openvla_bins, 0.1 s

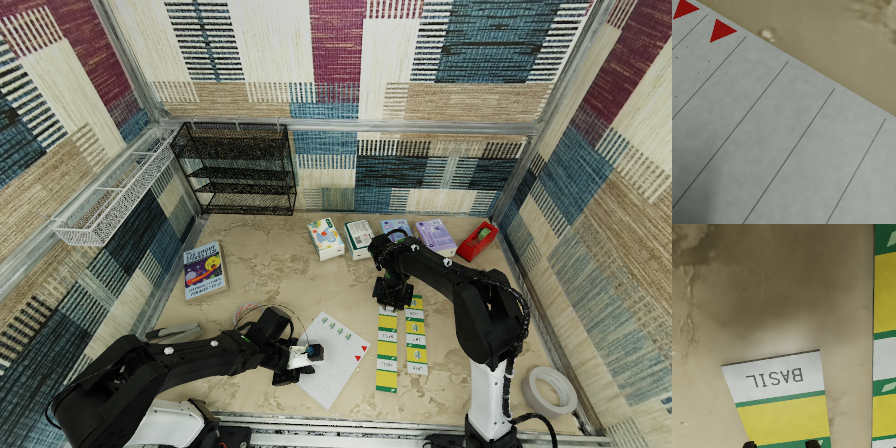R 155 239 858, 2 72 69, 95 20 -24, 23. L -68 377 773, 66 53 53, -3 72 -69, 0. Camera 834, -1 -69 -72

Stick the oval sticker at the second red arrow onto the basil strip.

119 132 125 128 133 132 62 128 128 128 128 128 128 0
